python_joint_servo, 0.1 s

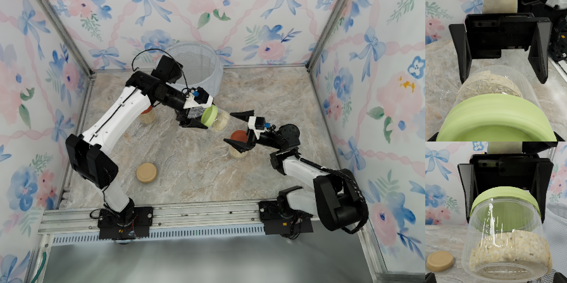R joints 15 66 18 64 -58 2, 231 -94 253, 27 95 14, 94 -29 19, 92. L joints -33 99 101 -62 51 68, 260 -17 287, -18 -82 -54, -93 32 -19, 81. Camera -181 -6 938, 47 -3 -88, -5 -100 1
right.servo_j([0.263, 1.152, 0.307, 1.124, -1.019, 0.039])
right.gripper.move(0.092)
left.servo_j([-0.571, 1.723, 1.769, -1.089, 0.898, 1.181])
left.gripper.move(0.081)

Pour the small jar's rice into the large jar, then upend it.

right.servo_j([0.267, 1.167, 0.316, 1.140, -0.979, 0.034])
right.gripper.move(0.094)
left.servo_j([-0.571, 1.723, 1.769, -1.091, 0.898, 1.181])
left.gripper.move(0.040)
